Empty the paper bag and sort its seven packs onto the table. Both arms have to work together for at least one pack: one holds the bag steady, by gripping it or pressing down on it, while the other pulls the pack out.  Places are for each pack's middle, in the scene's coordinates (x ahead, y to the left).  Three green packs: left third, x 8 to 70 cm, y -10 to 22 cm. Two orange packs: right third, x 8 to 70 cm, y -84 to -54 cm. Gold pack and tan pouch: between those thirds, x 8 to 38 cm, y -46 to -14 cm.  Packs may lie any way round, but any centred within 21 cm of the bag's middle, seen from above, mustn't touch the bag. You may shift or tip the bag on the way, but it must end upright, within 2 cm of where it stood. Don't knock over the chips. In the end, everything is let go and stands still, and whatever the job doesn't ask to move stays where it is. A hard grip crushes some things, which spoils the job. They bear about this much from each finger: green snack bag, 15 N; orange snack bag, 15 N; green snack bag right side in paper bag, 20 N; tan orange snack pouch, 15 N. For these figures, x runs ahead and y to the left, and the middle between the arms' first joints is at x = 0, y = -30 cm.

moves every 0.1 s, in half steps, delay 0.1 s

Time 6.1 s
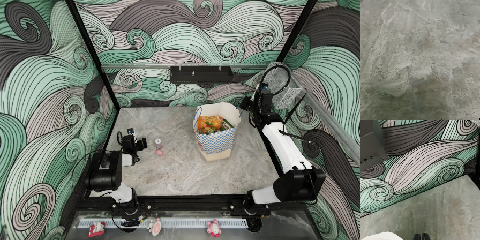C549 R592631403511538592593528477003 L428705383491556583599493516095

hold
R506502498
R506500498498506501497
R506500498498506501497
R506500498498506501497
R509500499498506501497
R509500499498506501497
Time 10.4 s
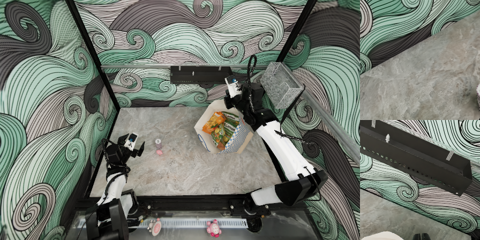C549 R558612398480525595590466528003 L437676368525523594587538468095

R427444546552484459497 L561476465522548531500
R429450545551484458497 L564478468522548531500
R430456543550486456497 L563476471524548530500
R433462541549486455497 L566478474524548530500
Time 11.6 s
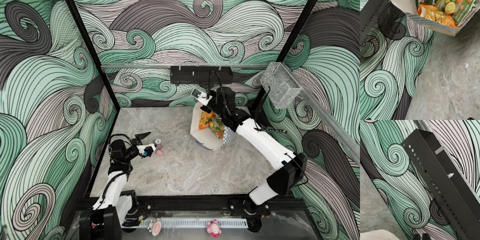C549 R525620398457524587550427546004 L465665361571514569532581451074

R439558542536486444497 L580474504528542529492
R459556542534492455497 L581474505528542529489
R477556544530498463497 L581474505530540528492
R488548541529500469497 L554484503521528519500
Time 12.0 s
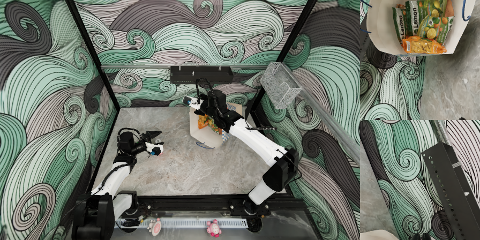C549 R517625398452526584536419546004 L477663363582517555510590457060

R493550542527502473497 L547490500519526519493
R495556541524504472497 L544490503516524518493
R497558540523504473497 L551486502516526518500
R497556537521504475497 L536488501512520513500
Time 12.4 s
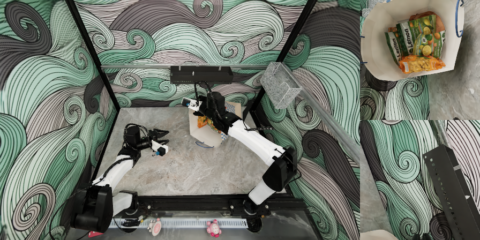C549 R516627398451524584535417544004 L485662363587521546496594466052

R499558536520504473497 L529494499508516511492
R499560536518504474497 L526496498507514510492
R500562534517504473497 L529494499506514508500
R500562534516504474497 L526492501506514508500
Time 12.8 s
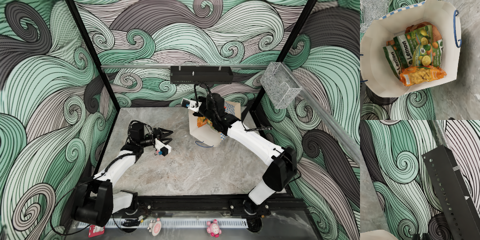C549 R516628399451522585535416542004 L490661364589523540488595472045

R499564533516504474497 L521492502506512508500
R499566533513504473497 L523490501506512508500
R501568532513504473497 L524492500505512506500
R501566532513504473497 L520494500502510506500
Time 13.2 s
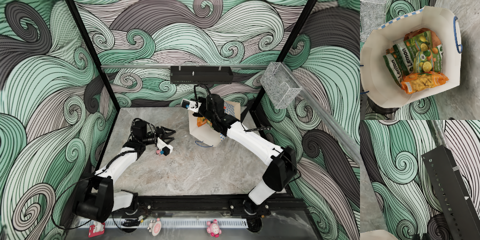C549 R516628399451521585535415540004 L493660364590525536483596476045

R501566532513504473497 L513496501501506504500
R501566532511504475497 L507494500
R501564532510504473497 L506494498
R501564532510504473497 L506492498
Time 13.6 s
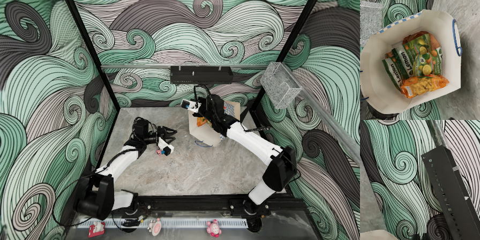C549 R516629399452520585535415540004 L494661364590527535480595478045

R501560529510504473497 L506492498
R502554526507504475497 L506492498
R507544520503504478496 L504496499
R511532512500504483496
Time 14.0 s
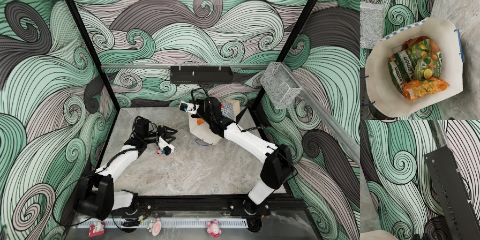C549 R514633401452518586531412535004 L495660364590527534480595478045

R515524507499504486496
R515518504497504490496
R515514504496506491496
R515510504497506492496
